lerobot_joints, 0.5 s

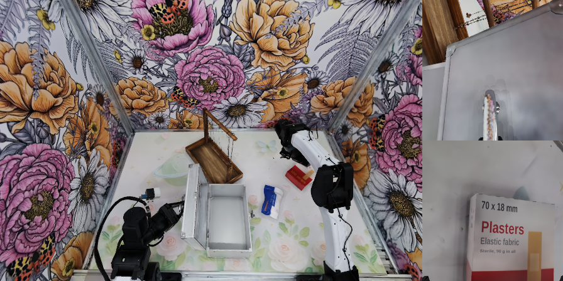R joints 10 137 124 -75 33 55, 478 -305 102, 13 -53 -84, -73 -63 29, 93. L joints 0 23 18 -15 40 -58, 215 194 200, 71 -65 -27, -2 -40 92, 8. Camera -71 75 892, 64 3 -77, 2 -100 -3
{"right_j1.pos": 10.4, "right_j2.pos": 137.2, "right_j3.pos": 124.2, "right_j4.pos": -75.2, "right_j5.pos": 32.9, "right_j6.pos": 54.7, "right_grip.pos": 99, "left_j1.pos": -0.1, "left_j2.pos": 23.1, "left_j3.pos": 17.8, "left_j4.pos": -15.3, "left_j5.pos": 39.9, "left_j6.pos": -58.1, "left_grip.pos": 9}

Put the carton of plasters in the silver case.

{"right_j1.pos": 8.5, "right_j2.pos": 133.0, "right_j3.pos": 103.2, "right_j4.pos": -62.5, "right_j5.pos": 36.7, "right_j6.pos": 55.9, "right_grip.pos": 100, "left_j1.pos": -0.1, "left_j2.pos": 23.1, "left_j3.pos": 17.8, "left_j4.pos": -15.3, "left_j5.pos": 39.9, "left_j6.pos": -58.1, "left_grip.pos": 0}
